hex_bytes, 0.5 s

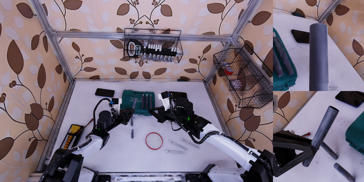R 96 658 402, -82 37 44, 57 53 63, 3. L -10 707 432, 75 13 65, 57 -62 -54, 13. Camera 909, 2 77 63, 100 -3 0

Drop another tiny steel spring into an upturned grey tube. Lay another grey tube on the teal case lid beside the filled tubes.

9A871F7C2A2C95E617FFF8338EC86F66E9A1BECFFF
